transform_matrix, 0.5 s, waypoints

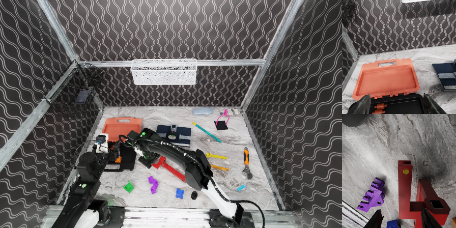R 234 85 113, 0 -1 -100, 83 -56 0, 50. L 294 285 224, 98 -6 -20, -8 -99 -8, 69. Camera -82 -44 870, 66 4 -75, 3 -100 -3
right matrix: 0.562 0.827 -0.005 0.234 0.827 -0.562 -0.009 0.085 -0.010 0.001 -1.000 0.113; gripper: 0.050
left matrix: 0.199 -0.075 0.977 0.294 -0.093 -0.994 -0.058 0.285 0.976 -0.079 -0.205 0.224; gripper: 0.069

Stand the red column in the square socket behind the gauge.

right matrix: 0.554 0.832 0.006 0.238 0.832 -0.554 -0.005 0.082 -0.001 0.008 -1.000 0.076; gripper: 0.049
left matrix: 0.198 -0.076 0.977 0.294 -0.093 -0.994 -0.059 0.285 0.976 -0.079 -0.203 0.224; gripper: 0.070
